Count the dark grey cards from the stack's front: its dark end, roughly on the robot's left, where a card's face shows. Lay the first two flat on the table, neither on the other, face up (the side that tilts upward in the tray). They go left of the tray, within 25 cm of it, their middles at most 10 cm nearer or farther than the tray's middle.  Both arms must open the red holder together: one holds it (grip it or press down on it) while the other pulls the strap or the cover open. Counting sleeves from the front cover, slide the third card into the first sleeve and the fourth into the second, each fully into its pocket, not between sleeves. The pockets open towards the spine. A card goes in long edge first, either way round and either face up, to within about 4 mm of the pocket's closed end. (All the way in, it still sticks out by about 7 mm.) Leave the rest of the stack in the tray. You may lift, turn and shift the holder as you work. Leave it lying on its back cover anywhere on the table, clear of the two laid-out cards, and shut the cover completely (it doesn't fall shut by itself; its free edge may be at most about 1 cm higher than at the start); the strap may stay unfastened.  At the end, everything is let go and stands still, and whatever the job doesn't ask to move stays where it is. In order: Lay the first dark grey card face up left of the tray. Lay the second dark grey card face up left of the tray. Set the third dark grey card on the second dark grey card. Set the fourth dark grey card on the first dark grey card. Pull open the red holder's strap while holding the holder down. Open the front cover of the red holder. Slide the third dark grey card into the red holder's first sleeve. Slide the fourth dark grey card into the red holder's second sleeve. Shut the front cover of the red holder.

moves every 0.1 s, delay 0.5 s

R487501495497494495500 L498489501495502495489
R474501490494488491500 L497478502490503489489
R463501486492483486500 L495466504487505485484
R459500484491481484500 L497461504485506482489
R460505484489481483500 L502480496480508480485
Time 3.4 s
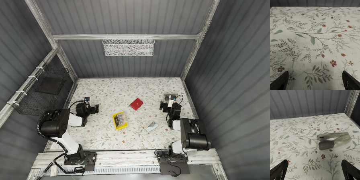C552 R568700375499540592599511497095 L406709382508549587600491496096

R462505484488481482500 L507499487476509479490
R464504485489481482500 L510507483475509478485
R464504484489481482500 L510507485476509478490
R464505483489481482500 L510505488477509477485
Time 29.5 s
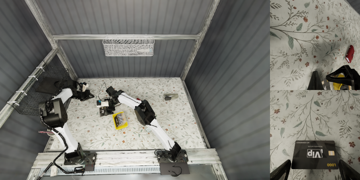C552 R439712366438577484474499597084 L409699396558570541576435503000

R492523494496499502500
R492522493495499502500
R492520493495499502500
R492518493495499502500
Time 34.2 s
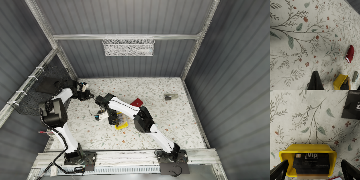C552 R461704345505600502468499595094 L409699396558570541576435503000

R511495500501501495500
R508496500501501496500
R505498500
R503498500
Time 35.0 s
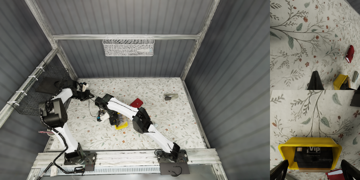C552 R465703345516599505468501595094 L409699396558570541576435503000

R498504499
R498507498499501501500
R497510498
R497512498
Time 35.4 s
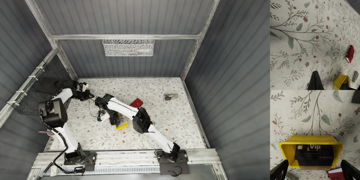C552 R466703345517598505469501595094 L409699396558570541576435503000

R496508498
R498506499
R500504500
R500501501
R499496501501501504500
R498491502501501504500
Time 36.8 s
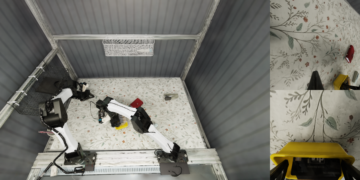C552 R467710344519598503470503595094 L409699396558570541576435503000

hold
hold
hold
R501501500
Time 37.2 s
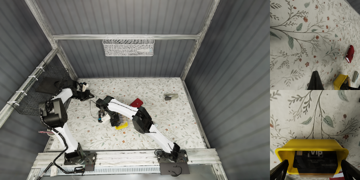C552 R466707344516599505470501595094 L409699396558570541576435503000

R502501501
R502502501
R502501501
R502500502
R502499502
R501498503
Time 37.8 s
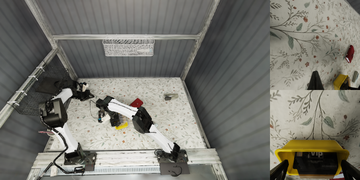C552 R466708344516599504470501595094 L409699396558570541576435503000

R501498503
R501498503
R501498503
R501498503
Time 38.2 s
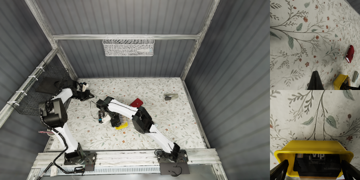C552 R467709344517598504470502595094 L409699396558570541576435503000

R501498502
R501499502
hold
hold
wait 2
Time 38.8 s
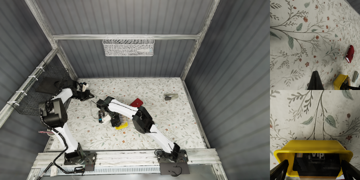C552 R467709344517599504470501595094 L409699396558570541576435503000

hold
R502500500
R501500500
hold
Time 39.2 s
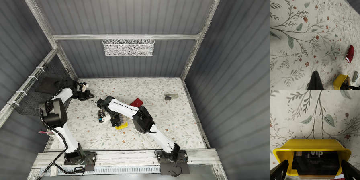C552 R467708344516599504470501595094 L409699396558570541576435503000

hold
hold
R500499502
R499498503
R499498502
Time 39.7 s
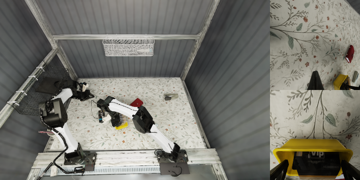C552 R468709344517599504469501595094 L409699396558570541576435503000

R499498502
hold
hold
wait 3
R501502499
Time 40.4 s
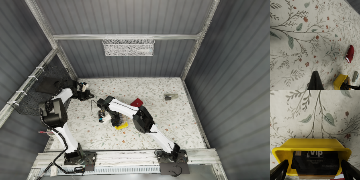C552 R468709345516599504470501595094 L409699396558570541576435503000

R501502499
R501503499
R501504499
R501504499
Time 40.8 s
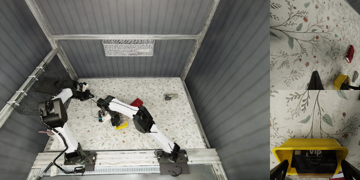C552 R467708345515599505469500595094 L409699396558570541576435503000

R501504499
R501504499
R501504499
R501504499
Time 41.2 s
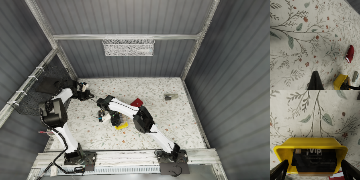C552 R467707345515599505469500595094 L409699396558570541576435503000

R501504499
R501504499
R501504499
R501505499
R501505499
R501504500
R500503501
R498502501
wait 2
R500498501
R500498501
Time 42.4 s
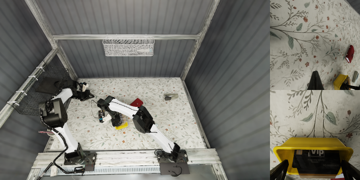C552 R468709344517598504469502595094 L409699396558570541576435503000

R500498501
R500498500
R500497501
R500497501
R500496501
R500496501
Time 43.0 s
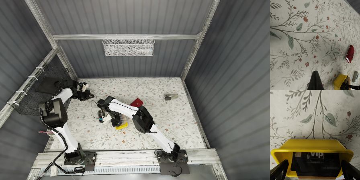C552 R468709345517599504469501595094 L409699396558570541576435503000

R500496501
R500496501
R499497500
R498497500
R498498500
R497498500
R496498500
R496499499
R496499499
R497500499
R497500499
R497500499
R497500499
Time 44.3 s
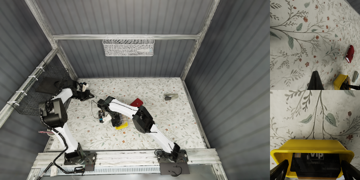C552 R468710345517599504469501595094 L409699396558570541576435503000

R497500500
R498501500
R499503500
R500504499
R501504500
R500504500
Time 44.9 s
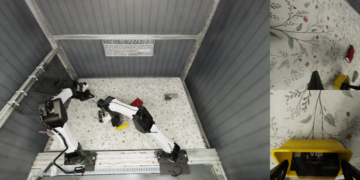C552 R468709345516599504469501595094 L409699396558570541576435503000

R500504500
R500503499
hold
hold
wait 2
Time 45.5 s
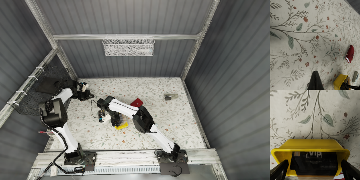C552 R467709345516599504469501595094 L409699396558570541576435503000

hold
R499500500
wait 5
R499500499
R499500498
hold
hold
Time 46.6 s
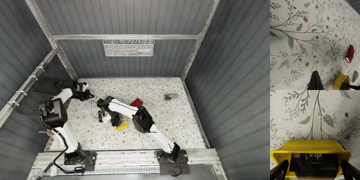C552 R467709345516599504470501595094 L409699396558570541576435503000

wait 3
R500500499500500500495
R500500500500500500495
R500500500500500500495
R500500500500500500495
R500500500500500500495
R500500500500500500495
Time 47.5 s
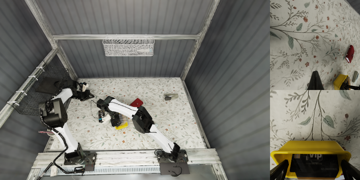C552 R467709345516599504470501595092 L409699396558570541576435503000

R500500500500500500495
R500500500500500500495
R500500500500500500495
R500500500500500500508
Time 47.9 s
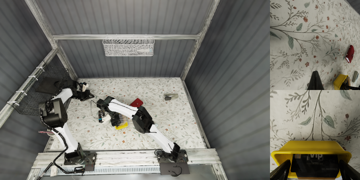C552 R467709345516599504470501595085 L409699396558570541576435503000

hold
hold
hold
R501492501500500501500
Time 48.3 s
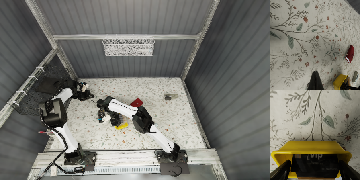C552 R467709345516599504470501595084 L409699396558570541576435503000

R501483501
R499468500497501509500
R496456499495501517500
R490457494492501523500
R481456493492501529500
R470469491493500533500
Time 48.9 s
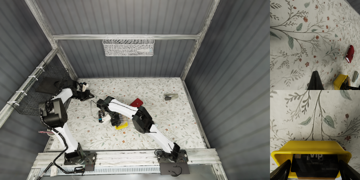C552 R467709345516599504470501595084 L409699396558570541576435503000

R462485488493500534500
R457496486493499534500
R452497489494500535500
R448493491495501538500
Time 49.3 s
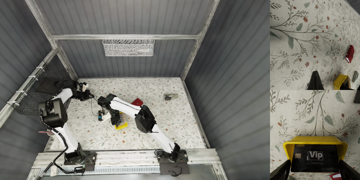C552 R467702343507600499472503596084 L409699396558570541576435503000

R446488491495502539500
R445486493495502539500
R444485494496502539500
R447488495497501534500
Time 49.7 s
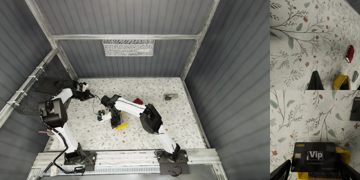C552 R463704338486598489472506596084 L409699396558570541576435503000

R452488496499500529500
R456487498500499525500
R466493499500499519500
R475501498499499514500
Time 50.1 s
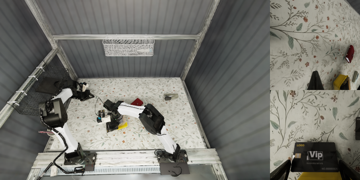C552 R454713334462591483475508597084 L409699396558570541576435503000

R481503498499499511500
R483501498499499511500
R484500498499499510500
R486498498499498510500
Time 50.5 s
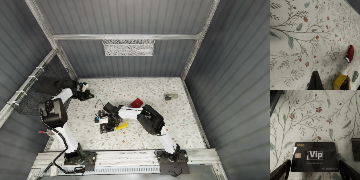C552 R443715332443580483476504597084 L409699396558570541576435503000

R487498498500498509500
R490500498500498507500
R492502497499498506500
R493501497499498506500
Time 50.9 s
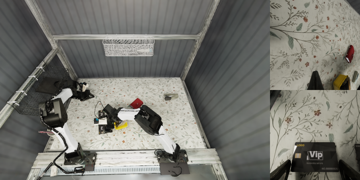C552 R440719332440578483477504597084 L409699396558570541576435503000

R494501497499498505500
R496501497499498504500
R496500497499498504500
R496500496499498504500
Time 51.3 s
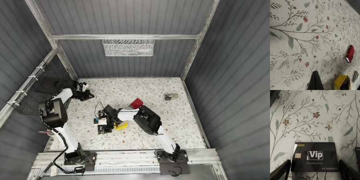C552 R439719332438576483476502597084 L409699396558570541576435503000

R496500496499499504500
R497500497499499503500
R498500497
R498499498
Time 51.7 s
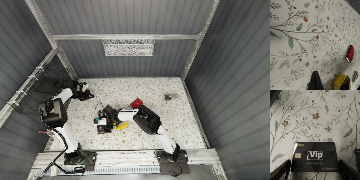C552 R438720332437576483476502597084 L409699396558570541576435503000

hold
hold
hold
hold
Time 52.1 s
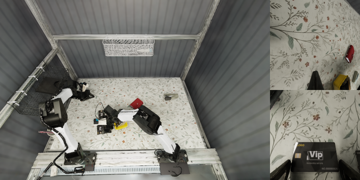C552 R438720332435574482475502597084 L409699396558570541576435503000

hold
R500499500500500500514
R500499500
R500499501500500500496
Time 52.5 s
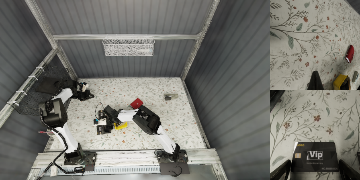C552 R437720331435573482475502597084 L409699396558570541576435503000

R500499501500500500495
hold
hold
hold
hold
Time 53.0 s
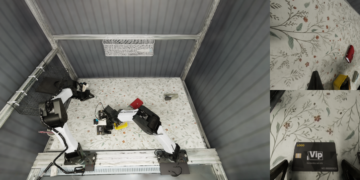C552 R437720331435573481475502597093 L409699396558570541576435503000

hold
R500499501500500501505
R500499501500500501505
hold
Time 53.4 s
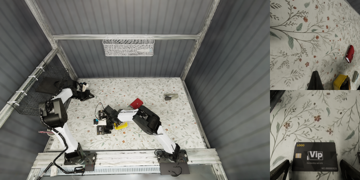C552 R437720331435574481475502597090 L409699396558570541576435503000

hold
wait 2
R499484501
R500470500
R503459502501500498500
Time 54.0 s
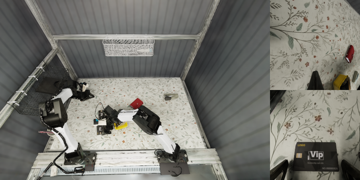C552 R437720331435573481475503597094 L409699396558570541576435503000

R505446505503500498500
R515446511506499491500
R527454515509498484500
R539468519510498477500
R550480521510499472500
R556485520510499470500
R557487519511498468500
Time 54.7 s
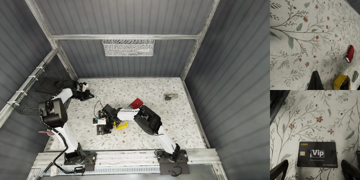C552 R438714330438576479475506597094 L409699396558570541576435503000

R555493516510497467500
R553500514510497466500
R545509508506498472500
R543514505506498471500
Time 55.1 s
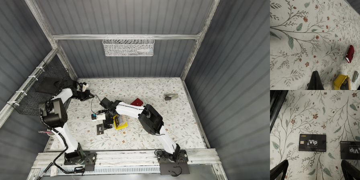C552 R444704336451586484474503596094 L409699396558570541576435503000

R539512505507498471500
R530506506506498477500
R530505504506497477500
R529504501506497477500
